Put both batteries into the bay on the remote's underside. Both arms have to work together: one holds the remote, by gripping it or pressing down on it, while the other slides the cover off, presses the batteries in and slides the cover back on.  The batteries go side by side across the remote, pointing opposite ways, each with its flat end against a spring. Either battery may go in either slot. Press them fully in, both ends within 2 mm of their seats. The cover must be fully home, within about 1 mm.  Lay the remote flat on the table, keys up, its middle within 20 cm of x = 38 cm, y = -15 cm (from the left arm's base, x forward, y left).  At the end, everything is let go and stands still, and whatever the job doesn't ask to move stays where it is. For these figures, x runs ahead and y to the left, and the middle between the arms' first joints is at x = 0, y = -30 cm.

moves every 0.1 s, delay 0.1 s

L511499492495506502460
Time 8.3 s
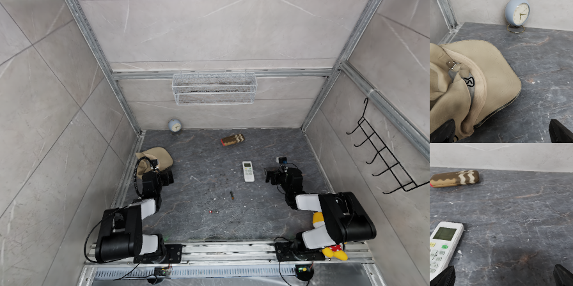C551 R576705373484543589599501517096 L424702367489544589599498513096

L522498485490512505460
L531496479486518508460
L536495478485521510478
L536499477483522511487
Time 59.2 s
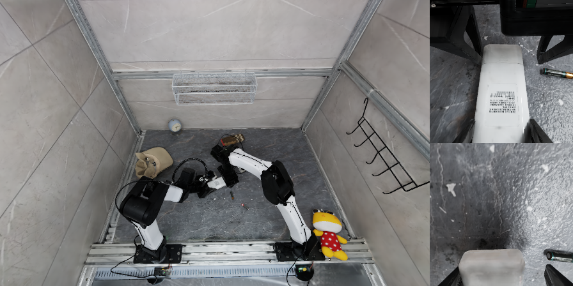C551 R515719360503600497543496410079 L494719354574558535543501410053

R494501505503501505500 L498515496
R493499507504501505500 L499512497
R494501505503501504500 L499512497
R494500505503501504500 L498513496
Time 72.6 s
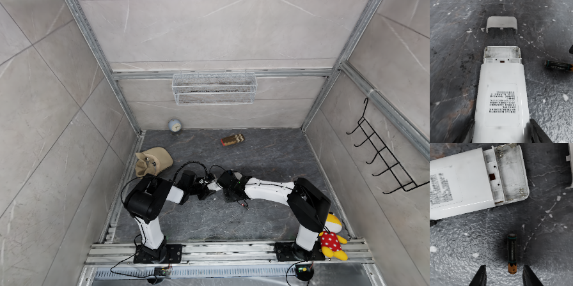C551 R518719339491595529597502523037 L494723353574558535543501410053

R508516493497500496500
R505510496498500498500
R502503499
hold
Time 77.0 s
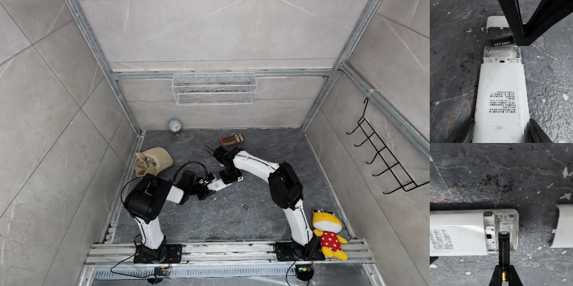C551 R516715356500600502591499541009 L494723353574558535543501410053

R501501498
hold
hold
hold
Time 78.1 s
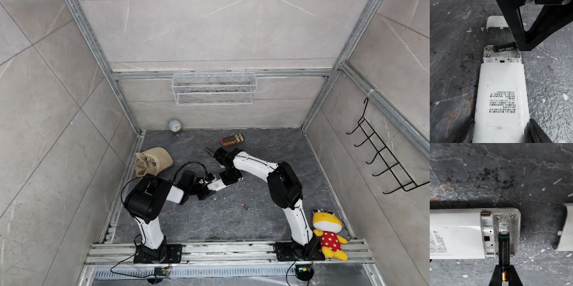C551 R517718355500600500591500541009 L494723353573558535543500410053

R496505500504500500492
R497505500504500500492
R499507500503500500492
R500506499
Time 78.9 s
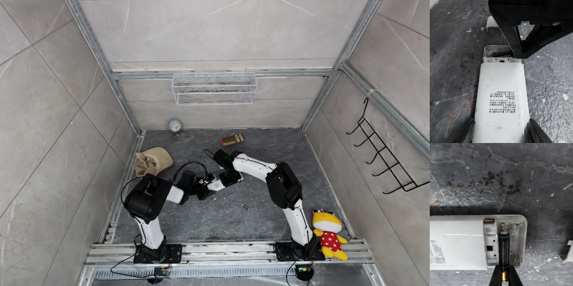C551 R516720356499600502591500542009 L494723353573558535543500410053

R499501504
R499501503
R498501503
R498501502
R498501503
R499501503
R499501503
R499501502
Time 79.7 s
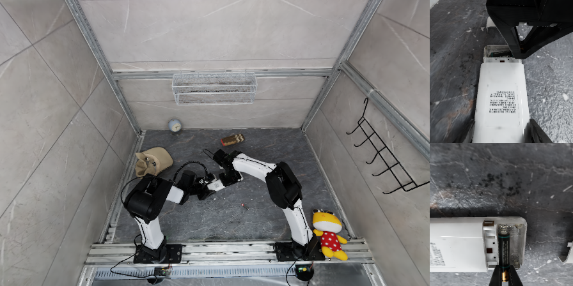C551 R516721356499600502591500542009 L494723353573558535543500410053

hold
hold
hold
hold
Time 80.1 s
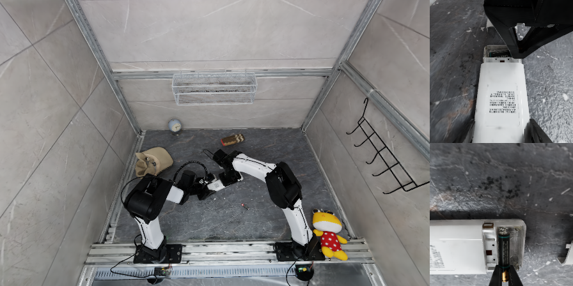C551 R516721357499600504591499542009 L494723353573558535543500410053

hold
R500500500500501500514
R500500499500501500507
hold
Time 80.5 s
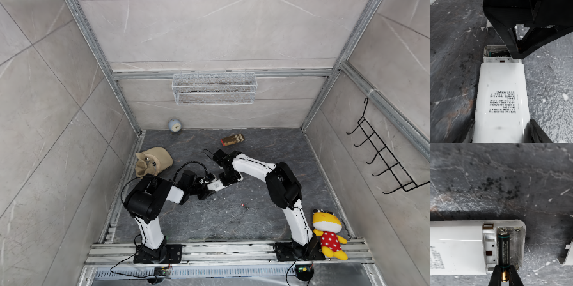C551 R516721357500600504591499542014 L494723353573558535543500410053

hold
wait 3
R500493499
R500487499
R500486499
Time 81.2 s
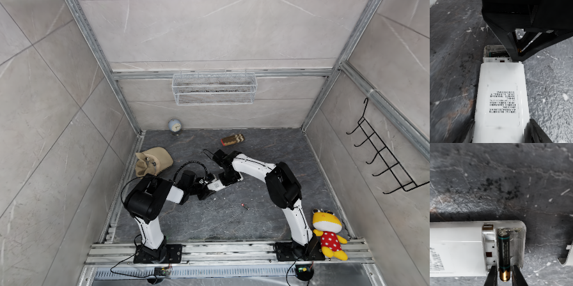C551 R515721357500600504591499541016 L494723353573558535543500410053

R500486500
R501489499
R501490499
R500491499
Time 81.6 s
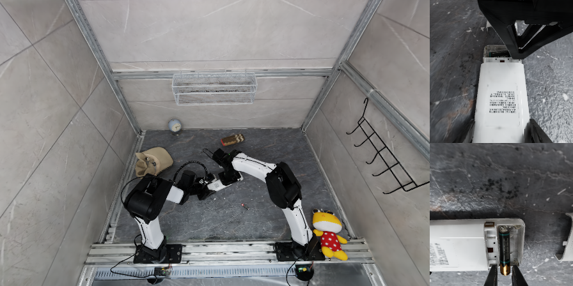C551 R515719357500600504591498541016 L494723353573558535543500410053

R500491500
R500491500
R500491500
R500492500
R500493500
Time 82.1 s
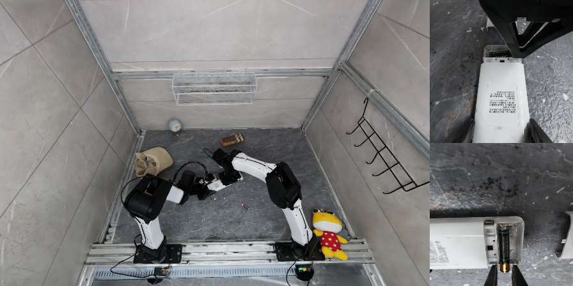C551 R515719357500600503591498541016 L494723353573558535543500410053

R500494500
R499494501
R499494501
R499495501
R499496501
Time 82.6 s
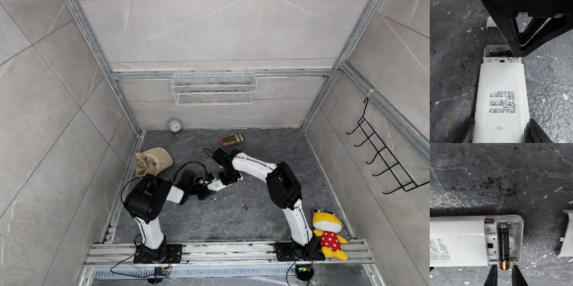C551 R515718357500600504591498541016 L494723353573558535543500410053

hold
hold
hold
hold
R500502500500499500484
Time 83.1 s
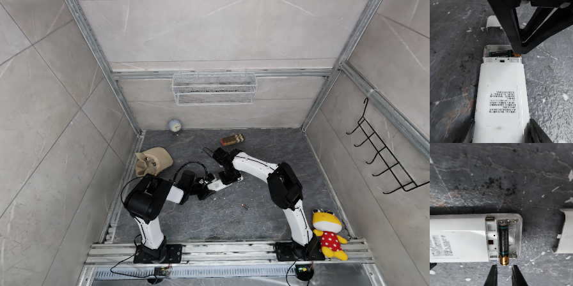C551 R515717357500600504591499541016 L494723353573558535543500410053

R500501500500499500484
hold
hold
hold
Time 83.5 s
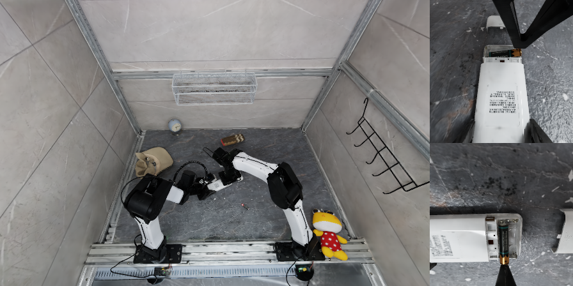C551 R515717357500600504591499541000 L494723353573558535543500410053

hold
R500505501
R500508501
R501511502499500499500
R501513501
R501516504
R500518507500500499500
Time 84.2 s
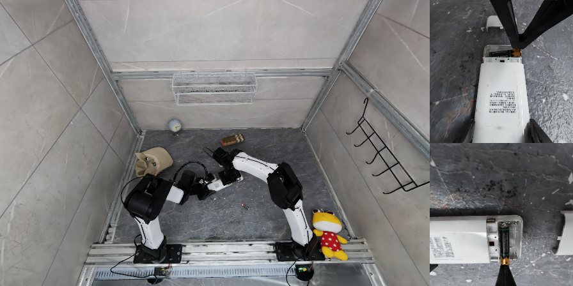C551 R515717357499600505591499541000 L494723353573558535543500410053

R499519510501501499500
R497519511
R498520512501501499500
R500518510
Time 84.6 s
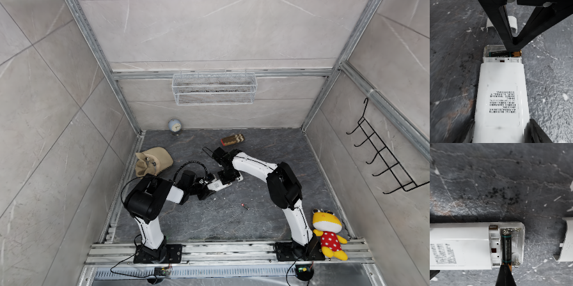C551 R514718359498600506591499541000 L494723353573558535543500410053

R502516507
R504514502498500498500
R505514498497500497500
R506513495496500496500
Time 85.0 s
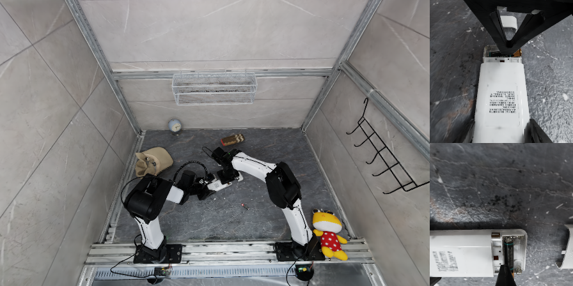C551 R513718360497600507591500541000 L494723353573558535543500410053

R506513494496500496500
R506513495496500496500
R506513496496500497500
R505513497497500497500
R505513497497500497500
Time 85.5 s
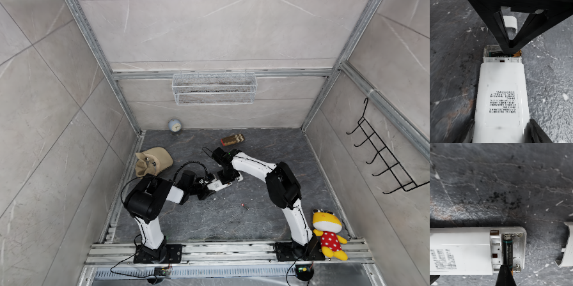C551 R513718359498600507591499542000 L494723353573558535543500410053

R504513497497500497500
R504513497497500497500
R504511497497500498500
R503509498498500498500
R503509498498500498500
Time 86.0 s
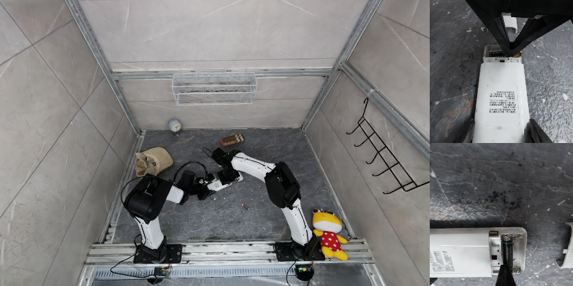C551 R513719359498600506591499542000 L494723353573558535543500410053

R503509498
R503508498
R503508498
R503508498
R503508498
R503508498
R503508498
R503508498
R502509502500500499500
R500509507501501500500
R500509507
R499509510502501500500
R499509510503501501500
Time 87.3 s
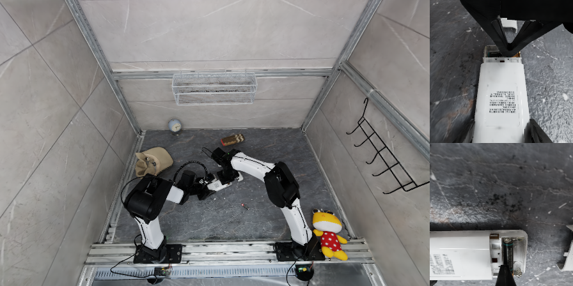C551 R513720359498600506591499542000 L494723353573558535543500410053

R500507507502501500500
R501506504
R502504501500501500500
R502504500
R502504500
R502504500
R502504500
R502504500
R502504500
R502504500
R502504500
R502504500
R502504500
R502504500
R502504500
R502504500
R503502499
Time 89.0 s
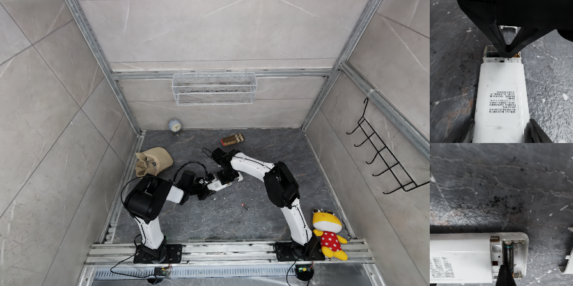C551 R513720360498600506591499542000 L494723353573558535543500410053

R503502499
R503500499
R503500499
R503500499
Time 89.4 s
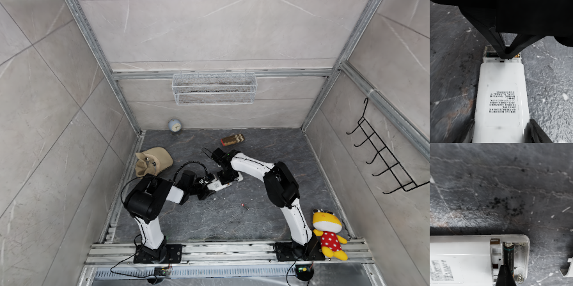C551 R513721360498600506591500542000 L494723353574558535543500410053

R503500499
R503500499
R502500500
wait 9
R501485500
R500471500
R505465493498496497536
R502461489498492498536
R503467477497485499524
R507472468495479498500
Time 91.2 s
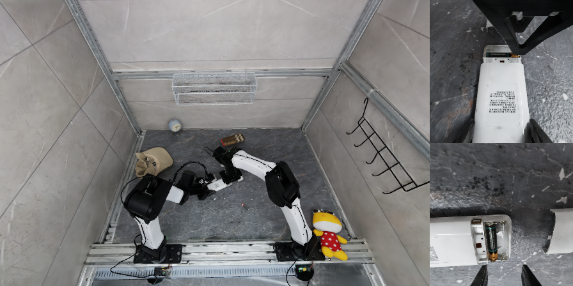C551 R519718357506600500591495542035 L494723353574558535543500410053

R503474473497481501500
R503475472497479502500
R502478470496478502500
R500479473497480503500
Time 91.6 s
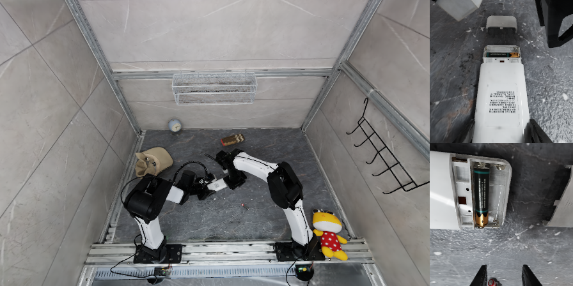C551 R526717348514599491583493555035 L494723353574558535543500410053

R499482474497480503500
R498484477497481504500
R499486477497482504500
R496485482498485505500
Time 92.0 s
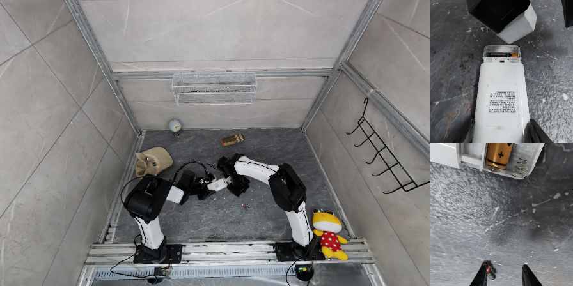C551 R531719339521597485574494567035 L494723353574558535543500410053

R494485485499486506500
R492484488500488507500
R491485489501489507500
R489485491501490507500
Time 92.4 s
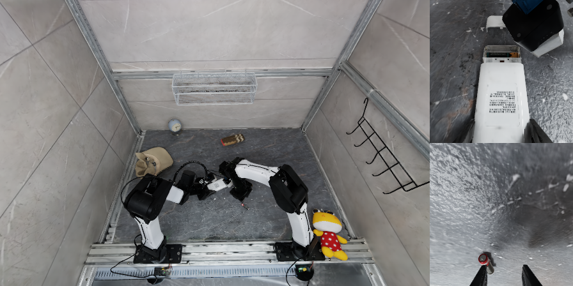C551 R535720334525595481568496573035 L494723353574558535543500410053

R487485493502490507500
R487486494502491508500
R488486494502491507500
R488486495502492508500
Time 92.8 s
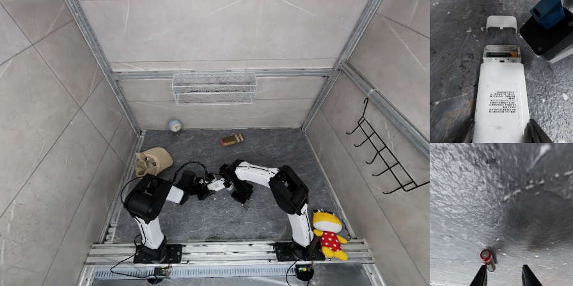C551 R537721331528594479564498577035 L494723353574558535543500410053

R485485498503493508500
R484484500503494509500
R483484501504495509500
R483484501504495509500
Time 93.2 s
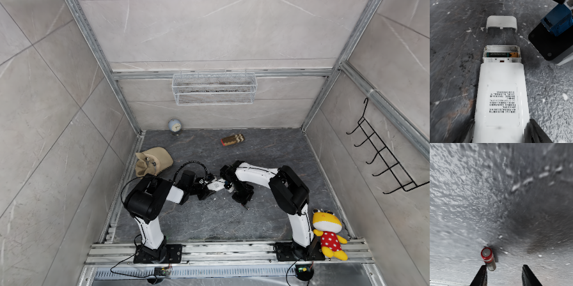C551 R538721330529593479562499578035 L494723353574558535543500410053

R483484501504495509500
R483484502504495509500
R485486502504496508500
R489491502502498505500
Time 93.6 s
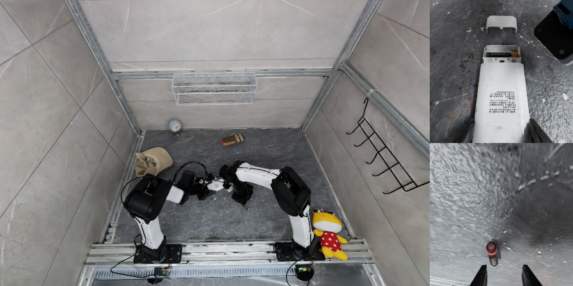C551 R536719330526595482560499580035 L494723353574558535543500410053

R493496501501499503500
R495499501
R496500501
R497500502
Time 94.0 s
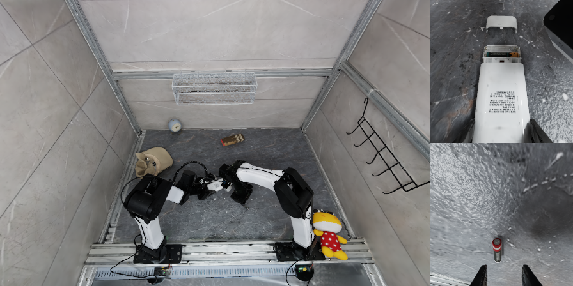C551 R534717330523596483558500581035 L494723353574558535543500410053

R498500502
hold
hold
hold
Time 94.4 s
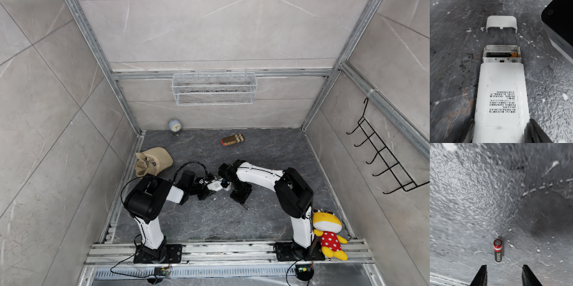C551 R533717330522596484558500581035 L494723353574558535543500410053

R501502499
R501502499
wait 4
R501507497499501500500
R501512495
R501515493499502499500
R502516491
R501512493
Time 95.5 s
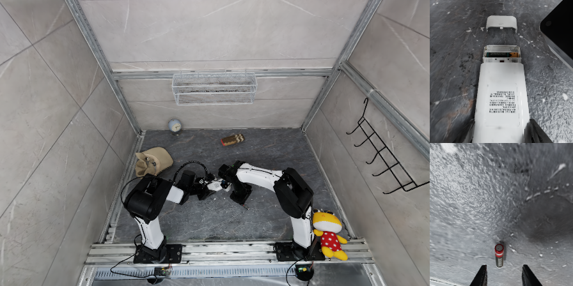C551 R533718330522596484558500581035 L494723353574558535543500410053

R502512495
R502513496499502499500
R503515496498502498500
R504516496498502498500
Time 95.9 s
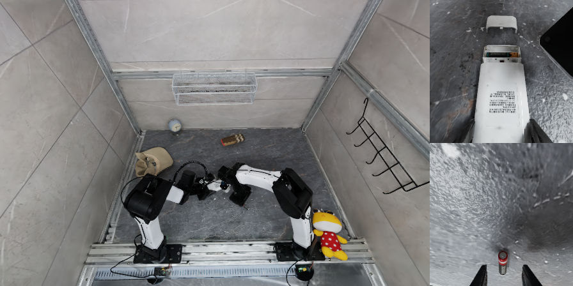C551 R532721329521597485558500581035 L494723353574558535543500410053

R504513496498502498500
R504509496
R504507496
R504506496
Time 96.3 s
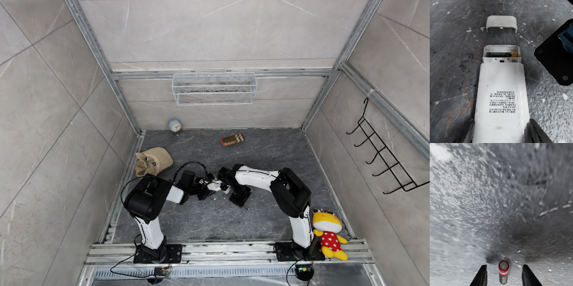C551 R532723329521596484559500581035 L494723353574558535543500410053

R504506496
R505506496
R504505496
R503503498
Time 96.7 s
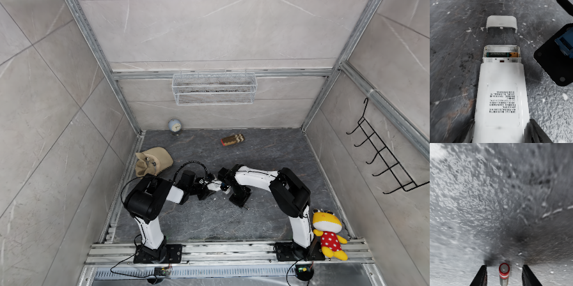C551 R533724329522596484559500581035 L494723353574558535543500410053

hold
hold
hold
R500500500500500500465
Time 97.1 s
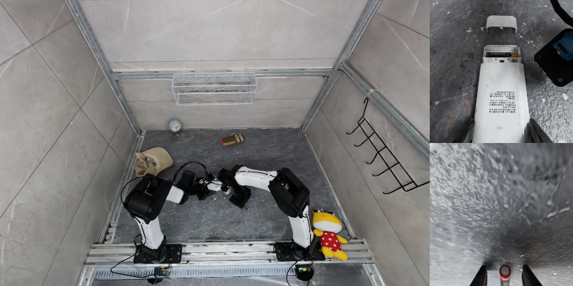C551 R533724328523596483560500580035 L494723353574558535543500410053

R500500500500500500465
R500500500500500500484
R500500500500500500492
R500500500500500500492
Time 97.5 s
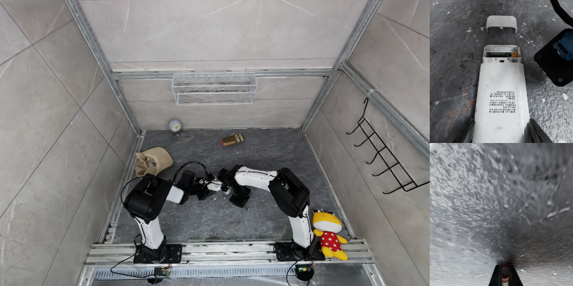C551 R533724328523596483560500580009 L494723353574558535543500410053

R500500500500500500492
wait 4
R500487500
R500474500
R494468513503504502492
R487464527506508504492
R487470527507509504492
R488478531506511504492
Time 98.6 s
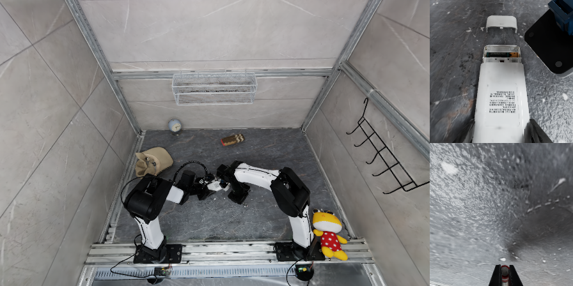C551 R530718332520597485563499578009 L494723353574558535543500410053

R490487532505513502492
R486491539506515503492
R489493530505512502492
R489494530506512502492
